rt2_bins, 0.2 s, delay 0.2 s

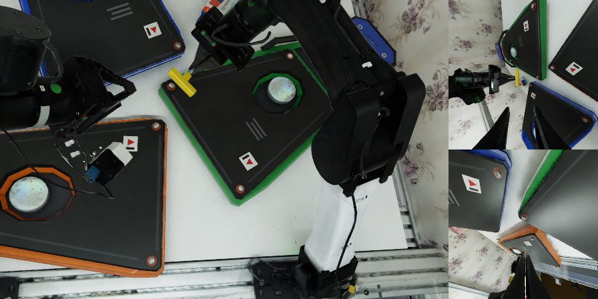R 368 -92 161, -10 49 -87, -59 -73 -35, 4. L 262 33 237, 41 -70 -59, -16 58 -80, 35. Camera -11 -5 735, 35 -20 -92, -7 -98 19

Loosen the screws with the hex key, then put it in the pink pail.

0 115 132 128 123 142 116 255 128 127 125 129 131 127 164
